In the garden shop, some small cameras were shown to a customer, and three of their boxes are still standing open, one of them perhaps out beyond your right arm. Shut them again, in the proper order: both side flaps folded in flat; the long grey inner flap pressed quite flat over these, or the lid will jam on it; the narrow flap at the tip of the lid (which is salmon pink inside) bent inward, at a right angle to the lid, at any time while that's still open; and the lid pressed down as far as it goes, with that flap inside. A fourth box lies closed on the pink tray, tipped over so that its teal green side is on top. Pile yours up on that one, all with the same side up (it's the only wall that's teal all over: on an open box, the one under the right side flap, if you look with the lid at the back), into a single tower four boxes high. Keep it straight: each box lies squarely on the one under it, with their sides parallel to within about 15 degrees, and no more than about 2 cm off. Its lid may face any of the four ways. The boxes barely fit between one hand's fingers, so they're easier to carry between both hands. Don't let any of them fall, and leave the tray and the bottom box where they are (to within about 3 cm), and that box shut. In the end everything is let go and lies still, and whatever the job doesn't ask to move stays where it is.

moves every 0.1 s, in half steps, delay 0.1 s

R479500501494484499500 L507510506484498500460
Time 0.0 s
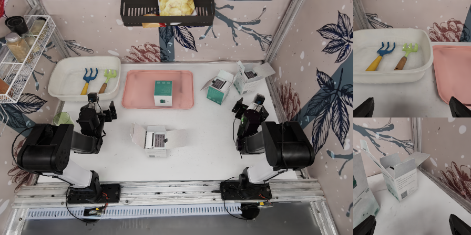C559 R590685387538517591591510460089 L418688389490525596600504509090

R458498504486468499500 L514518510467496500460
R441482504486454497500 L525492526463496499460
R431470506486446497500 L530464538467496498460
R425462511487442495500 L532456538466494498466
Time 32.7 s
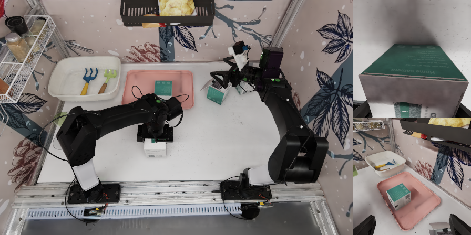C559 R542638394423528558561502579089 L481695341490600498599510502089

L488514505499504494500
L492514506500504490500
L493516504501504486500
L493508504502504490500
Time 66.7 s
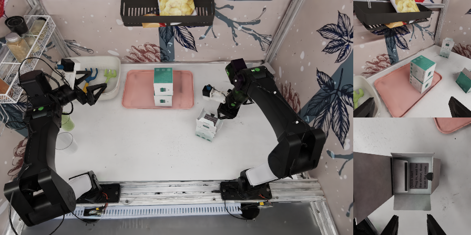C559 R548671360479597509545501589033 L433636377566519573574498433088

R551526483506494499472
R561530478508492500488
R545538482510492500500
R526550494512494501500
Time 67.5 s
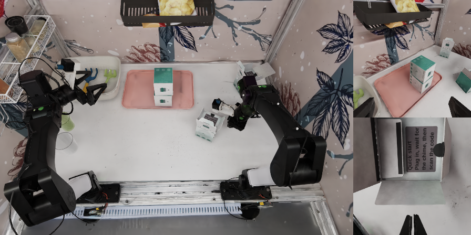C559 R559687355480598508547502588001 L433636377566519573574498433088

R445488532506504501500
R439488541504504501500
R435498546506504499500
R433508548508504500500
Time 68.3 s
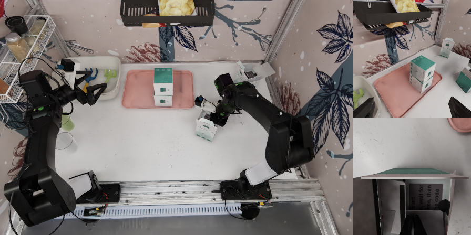C559 R542691363478597508545503589001 L433636377566519573574498433088

R499484487493502494500
R500446484490502491500
R474416504495504495500
R453400526501504496500
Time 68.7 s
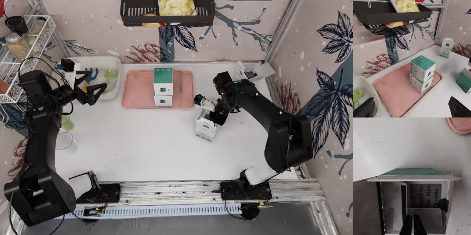C559 R541687363479597507546503588001 L433636377566519573574498433088

R437436530501504496500
R436476528497504495500
R438502526498504493500
R453504524499504494500
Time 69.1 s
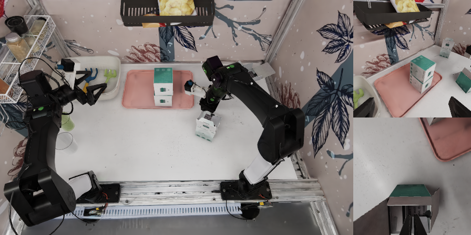C559 R530676370477597510546502589001 L433636377566519573574498433088

R454514530505502497500
R453526534508500500500
R466550523507498498500
R480564514505498497500
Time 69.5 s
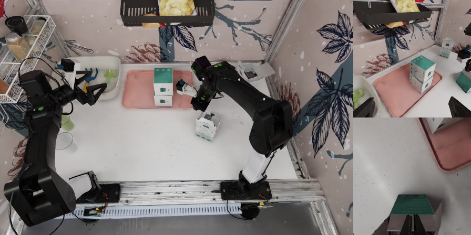C559 R523680373478597509546503589001 L433636377566519573574498433088

R516546492
R540522479503498497500
R555506478507498498500
R562494482512498501500
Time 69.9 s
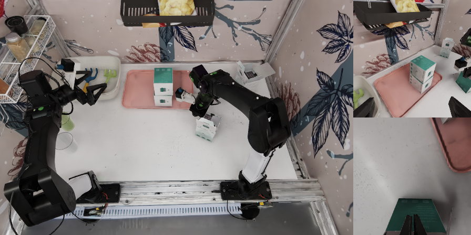C559 R525689371480598506545504589001 L433636377566519573574498433088

R553508484512498501500
R541526485508498500500
R525528483502496499500
R517520481497496497500
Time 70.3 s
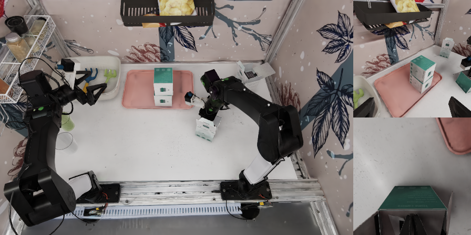C559 R533691368478597509546502589001 L433636377566519573574498433088

R519488480494496492500
R522458476492496492500
R537428474496498493500
R548406481503500497500
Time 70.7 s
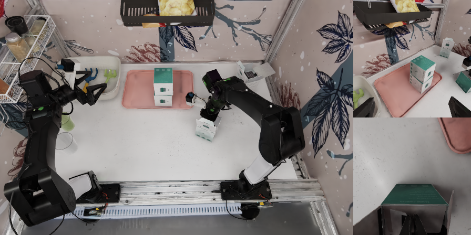C559 R534689367478597507545503589001 L433636377566519573574498433088

R541426483505500497500
R527452482
R512482482
R508492485
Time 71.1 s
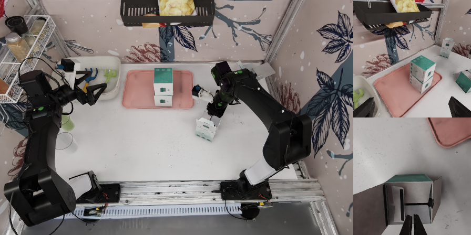C559 R539679366478597510547502588001 L433636377566519573574498433088

R504492491
R504492493
R505490497
R504490499
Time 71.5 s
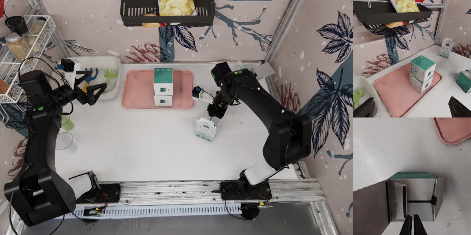C559 R539679365479597508546503589001 L433636377566519573574498433088

R502490500
R500492502
R500496502
hold
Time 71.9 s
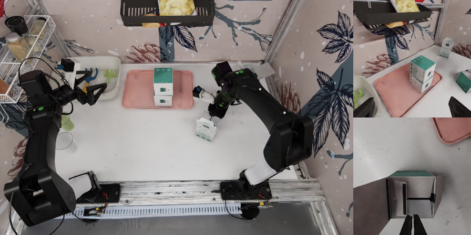C559 R540678365480597509546501589001 L433636377566519573574498433088

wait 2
R514498510509492514500
R530494520516486528500
R554494525519484540500
R563496529522484544500
